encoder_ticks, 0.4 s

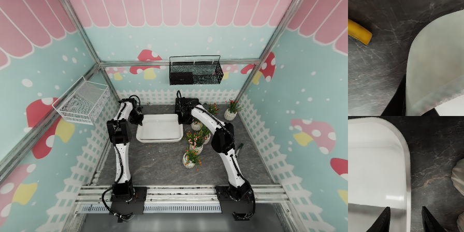R joints 32 137 132 -69 -3 31, 440 -23 101, 18 17 -97, 2 -98 -17, 44. L joints 5 145 133 -82 11 7, 471 319 40, -7 -19 -98, 0 -98 19, 5. Camera -56 44 796, 63 0 -77, -1 -100 0
2408,3608,3545,1258,2016,2406,44,2101,3695,3561,1116,2178,2130,5

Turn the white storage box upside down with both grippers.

2410,3644,3502,1317,2006,2418,43,2101,3693,3563,1105,2173,2124,0
